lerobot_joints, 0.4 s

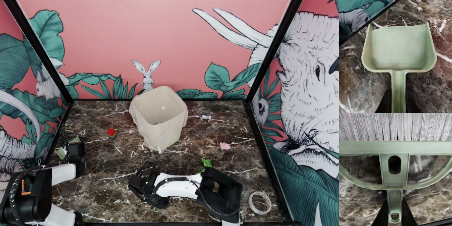R joints 69 106 65 -50 3 89, 120 -13 18, 5 -3 -100, -34 -94 1, 17. L joints 6 88 29 8 -26 -28, 321 404 24, 51 47 -72, 68 -74 0, 18. Camera -104 -57 912, 63 -1 -78, -1 -100 0
{"right_j1.pos": 69.4, "right_j2.pos": 106.2, "right_j3.pos": 65.5, "right_j4.pos": -49.9, "right_j5.pos": 3.5, "right_j6.pos": 89.2, "right_grip.pos": 18, "left_j1.pos": 6.1, "left_j2.pos": 88.4, "left_j3.pos": 29.3, "left_j4.pos": 7.9, "left_j5.pos": -25.6, "left_j6.pos": -27.8, "left_grip.pos": 18}

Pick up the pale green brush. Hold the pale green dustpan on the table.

{"right_j1.pos": 69.6, "right_j2.pos": 106.0, "right_j3.pos": 64.9, "right_j4.pos": -49.4, "right_j5.pos": 4.5, "right_j6.pos": 88.2, "right_grip.pos": 44, "left_j1.pos": 6.1, "left_j2.pos": 88.4, "left_j3.pos": 29.3, "left_j4.pos": 7.9, "left_j5.pos": -25.6, "left_j6.pos": -27.8, "left_grip.pos": 12}
